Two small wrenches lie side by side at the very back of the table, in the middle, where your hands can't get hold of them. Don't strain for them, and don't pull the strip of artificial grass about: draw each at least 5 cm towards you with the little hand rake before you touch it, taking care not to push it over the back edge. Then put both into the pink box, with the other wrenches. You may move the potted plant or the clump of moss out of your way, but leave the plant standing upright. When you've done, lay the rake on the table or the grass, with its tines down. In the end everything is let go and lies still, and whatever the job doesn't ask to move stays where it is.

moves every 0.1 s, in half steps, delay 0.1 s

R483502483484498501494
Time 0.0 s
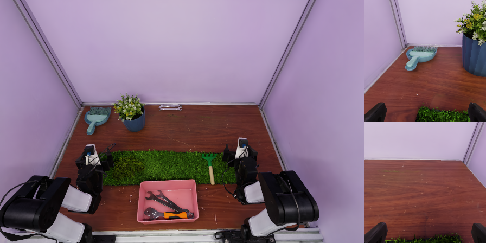C550 R565688369513527596599493489091 L404687363471512595596508528093

R464506465466496503494
R450504451454496505490
R449516446444498505493
R457550436429502501490
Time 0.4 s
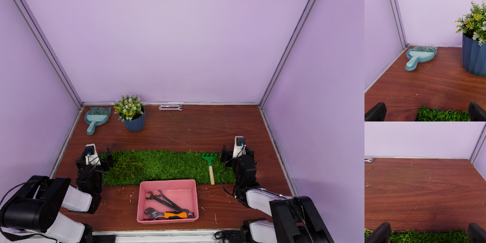C550 R557680365506534594600495495081 L404687363471512595596508528093

R461572425419504499494
R464568419421504499490
R466554416425504498493
R468540416429504499490
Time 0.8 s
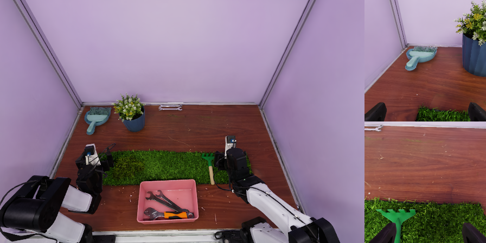C550 R547686356502567575600495501067 L404687363471512595596508528093

R466532416433504499494
R483528436449506498500
R483528436453504498493
R484522440455504499493
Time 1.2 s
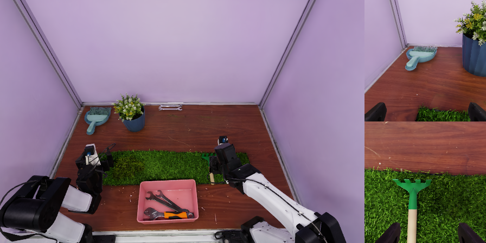C550 R543689349503581558600495501059 L404687363471512595596508528093

R473512448460502501500
R482504462472502503500
R488504463476502502494
R490504465476502500494
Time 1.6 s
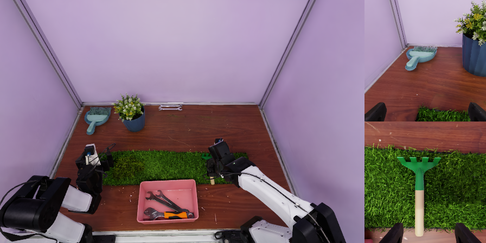C550 R539690344502589545600497502053 L404687363471512595596508528093

R485500470478500500500
R484498474480500501500
R488498474482500501500
R488498474482500501500
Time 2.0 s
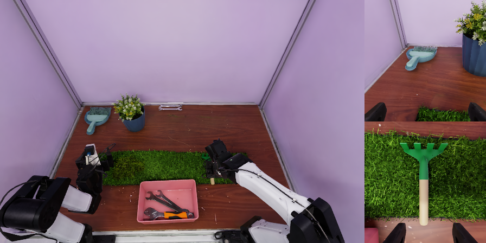C550 R537691341501593537600497503051 L404687363471512595596508528093

R488498476484500501500
R491496479486500500500
R495496483490500500500
R498496488494500499500
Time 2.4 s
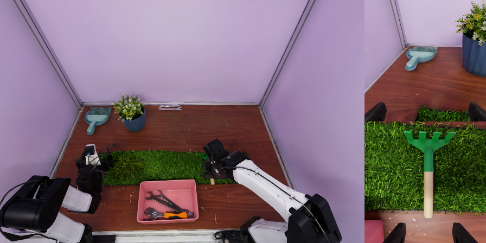C550 R535691339501595531600498503051 L404687363471512595596508528093

R498496490
R499494492
R499494492
R501494494
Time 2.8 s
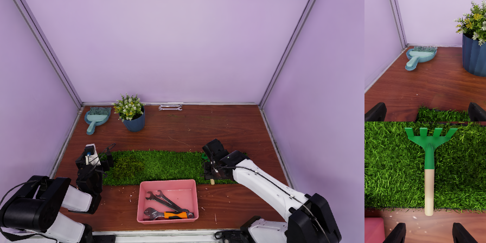C550 R535691338501595530600498504051 L404687363471512595596508528093

R501496496
hold
hold
hold
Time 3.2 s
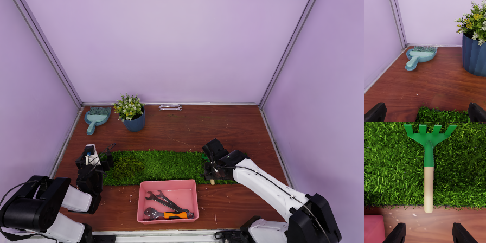C550 R535691338501596529600498503051 L404687363471512595596508528093

hold
hold
R500518526
R500536549
R499554569
